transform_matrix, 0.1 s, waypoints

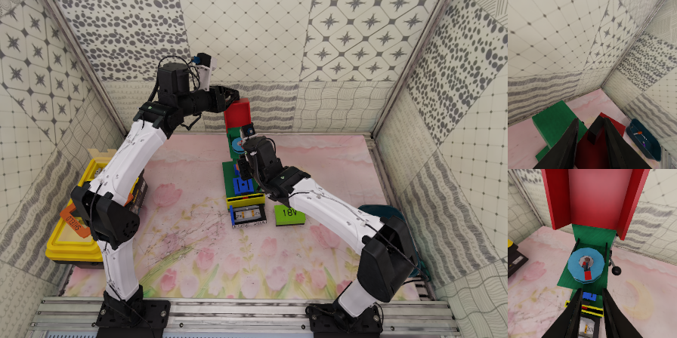R 394 -20 270, 81 31 -49, 37 -93 3, 28. L 512 32 408, 66 -70 -26, -59 -71 39, 35. Camera -120 -50 883, 60 2 -80, 2 -100 0
right matrix: 0.446 0.375 0.813 0.394 0.212 -0.926 0.311 -0.020 0.870 0.034 -0.493 0.270; gripper: 0.028
left matrix: 0.456 -0.593 0.663 0.512 0.102 -0.706 -0.701 0.032 0.884 0.388 -0.261 0.408; gripper: 0.035

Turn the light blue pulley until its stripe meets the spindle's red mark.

right matrix: 0.354 0.422 0.835 0.395 0.175 -0.907 0.383 -0.014 0.919 0.011 -0.395 0.300
